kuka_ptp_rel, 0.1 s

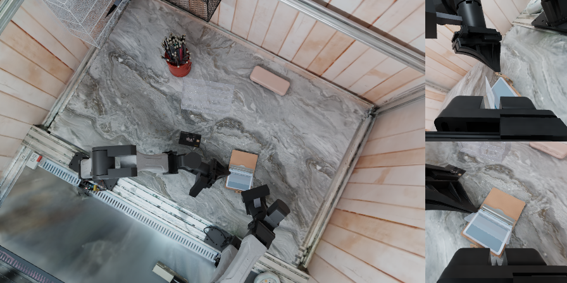R joints -15 57 24 -31 -37 -50, 204 -279 37, 49 50 -71, 70 -71 -1, 0. L joints -58 122 53 49 27 55, 242 -163 34, 7 -95 -29, -71 16 -68, 2. Camera 188 -124 1182, 12 6 -99, 47 -88 0

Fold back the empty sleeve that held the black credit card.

R: PTP_REL {A1 0.46, A2 -0.14, A3 0.26, A4 -0.51, A5 0.65, A6 0.59}
L: PTP_REL {A1 0.01, A2 -0.01, A3 0.04, A4 -0.05, A5 0.09, A6 -0.04}
L: GRIP(0.0)
